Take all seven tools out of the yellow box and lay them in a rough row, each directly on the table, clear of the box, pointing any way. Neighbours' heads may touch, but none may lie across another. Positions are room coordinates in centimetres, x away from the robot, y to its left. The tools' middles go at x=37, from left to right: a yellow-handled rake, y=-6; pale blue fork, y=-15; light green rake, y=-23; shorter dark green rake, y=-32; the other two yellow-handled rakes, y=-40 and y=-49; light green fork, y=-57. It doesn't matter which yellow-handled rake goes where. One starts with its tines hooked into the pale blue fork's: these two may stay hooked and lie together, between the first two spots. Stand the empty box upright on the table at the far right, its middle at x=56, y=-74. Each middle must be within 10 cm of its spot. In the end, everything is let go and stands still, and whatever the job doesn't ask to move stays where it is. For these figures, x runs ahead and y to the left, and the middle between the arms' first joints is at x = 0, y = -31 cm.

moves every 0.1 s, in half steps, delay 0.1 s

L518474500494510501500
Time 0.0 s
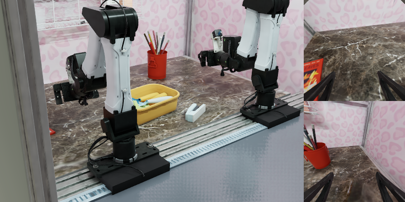C524 R563608631467514593594496534097 L428622544458548577588502548096

L536448501490518499500
L560422503483532499490
L576410506480542499490
L594450500470550496488
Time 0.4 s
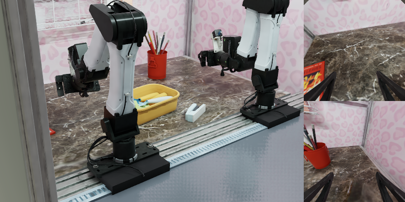C524 R563608631467514593594496534097 L432612545463549579591504541089

L604494488460552492493
L608522483455552491489
L606520482457552493493
L604506485463552495490
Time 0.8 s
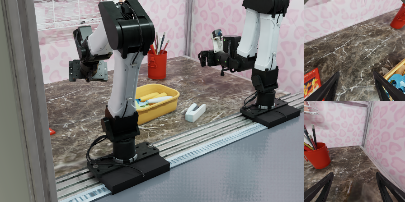C524 R563608631467514593594496534097 L445607546482561577598507517075

L601494485467552496493
L601492485470554496489
L599496484468554494493
L599502481467552496490
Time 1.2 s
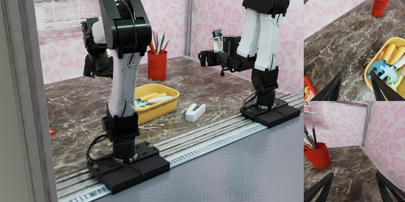C524 R563608631467514593594496534097 L462605546504573568599506488060

L599506481465552495493
L599512478465552495490
L596514478465552495493
L592522477468550494490
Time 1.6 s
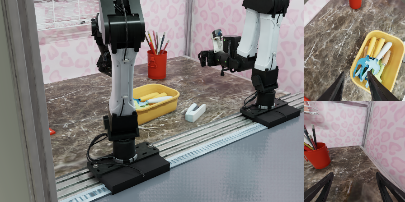C524 R563608631467514593594496534097 L474606546518581555594502465049

L587526476468548494494
L577528476471542494492
L566524480475538495495
L549514481484528494500
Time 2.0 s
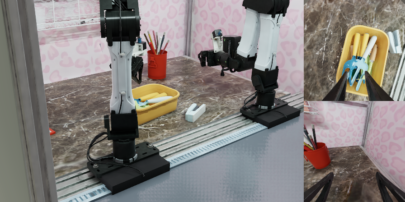C524 R563608631467514593594496534097 L487611545531588536582494444036

L540510484487522494500
L537508487488520495500
L537508489488520495500
L530504489489516494500
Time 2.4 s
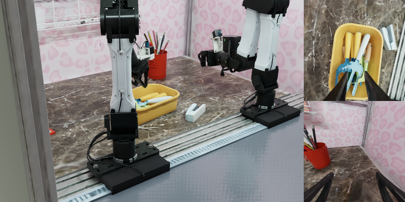C524 R563608631467514593594496534097 L491613544534590529578491437036

L526502488491512495494
L524502486491512495494
L527502489491514495500
L525502489491512495500
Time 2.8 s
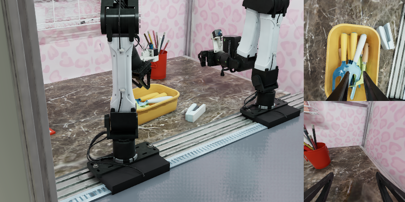C524 R563608631467514593594496534097 L494615544535590525574489433031

L522502489491512495500
L523500488491512495500
L520500488492510494500
L516498487492508494500
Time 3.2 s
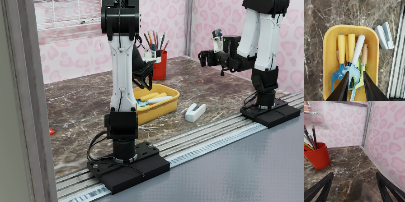C524 R563608631467514593594496534097 L496616544536591522571488431031

L513496487494506495500
L513496487494504495500
L512496489494504495500
L512496489494504495500
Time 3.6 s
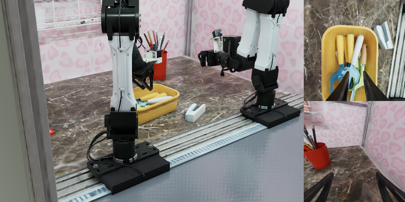C524 R563608631467514593594496534097 L497616544537590521571488431031

L510496491495504496500
L506498492
L504498495
hold
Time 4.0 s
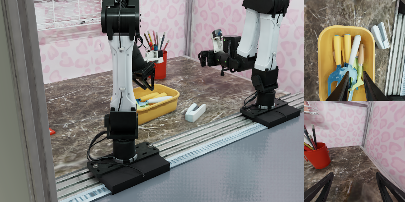C524 R563608631467514593594496534097 L498615543539590519570485430031

hold
hold
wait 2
L505520488498506499500
L511540478497512497500
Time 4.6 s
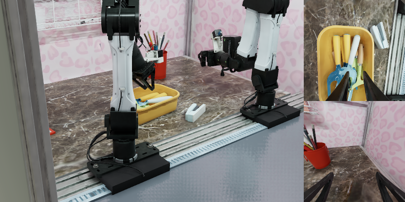C524 R563608631467514593594496534097 L498615543539590519569485429031

L516560469495516496500
L519574464493520496500
L522572477497514497500
L525566489501508498500
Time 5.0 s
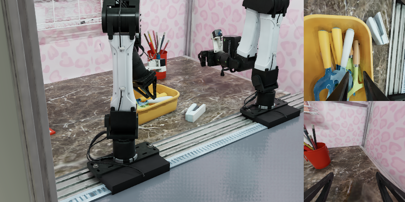C524 R563608631467514593594496534097 L501625537542590511563480425031

L523556501504504498500
L519548508
L515538510
L511532506
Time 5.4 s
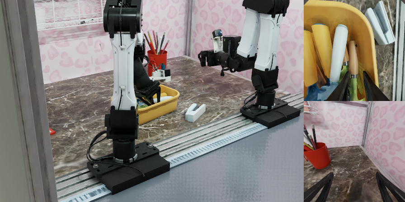C524 R563608631467514593594496534097 L504631537542590510560481422031

L506522502
L503516497
L499512494
L499510492
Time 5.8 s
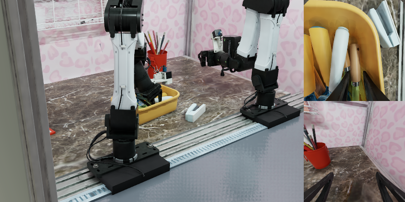C524 R563608631467514593594496534097 L505634539543590512560482422031

L501510490
L501510490
L499508492497496500470
L498504496498498499470
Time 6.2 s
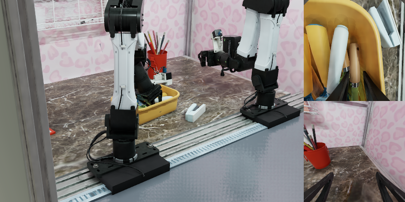C524 R563608631467514593594496534097 L505634539542590513561482423021

L499502494498498499480
L499502494497498500481
L499502494497500500481
L501480496
